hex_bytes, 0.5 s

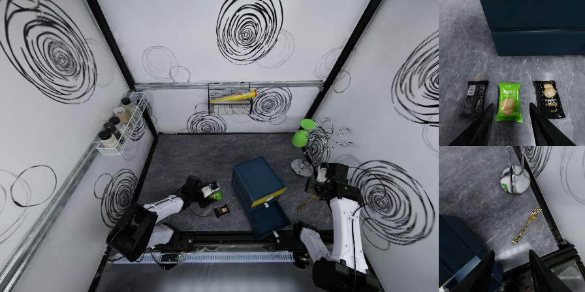R 452 691 323, 18 87 46, 93 0 -37, 55. L -36 839 341, 68 68 28, 39 0 -92, 56. Camera 893, 0 76 65, 100 0 0

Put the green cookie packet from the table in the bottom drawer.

80080080080080080067B7597CA8DD8007FF802609
